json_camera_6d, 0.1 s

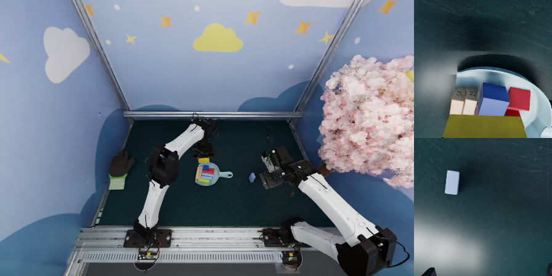R 297 184 778, 4 29 96, 94 -34 7, 77. L -18 109 910, 2 66 75, 100 -6 2, 58. Camera 869, 1 -64 -77
{"right": {"position": [0.297, 0.184, 0.778], "rotation": [-0.347, -0.893, 0.286, 0.937, -0.342, 0.070], "gripper": 0.077}, "left": {"position": [-0.018, 0.109, 0.910], "rotation": [-0.059, -0.747, 0.663, 0.998, -0.059, 0.021], "gripper": 0.058}}

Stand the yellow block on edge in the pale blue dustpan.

{"right": {"position": [0.319, 0.199, 0.783], "rotation": [-0.148, -0.877, 0.458, 0.988, -0.117, 0.096], "gripper": 0.078}, "left": {"position": [-0.024, 0.110, 0.931], "rotation": [-0.051, -0.767, 0.640, 0.999, -0.041, 0.029], "gripper": 0.048}}
